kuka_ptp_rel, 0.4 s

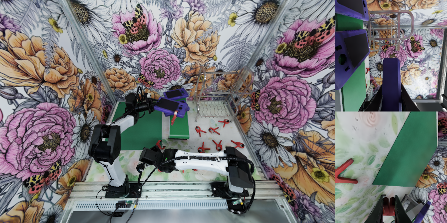R joints 77 111 85 -34 27 -58, 179 140 130, 55 34 -77, 59 49 64, 18. L joints -6 108 70 40 66 -91, 453 101 277, 31 -95 0, -1 0 100, 22. Camera -65 58 796, 65 -1 -76, -1 -100 0

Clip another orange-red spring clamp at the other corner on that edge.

R: PTP_REL {A1 -1.57, A2 -1.66, A3 -4.22, A4 15.25, A5 0.73, A6 -8.28}
R: GRIP(0.0)
L: GRIP(0.0)
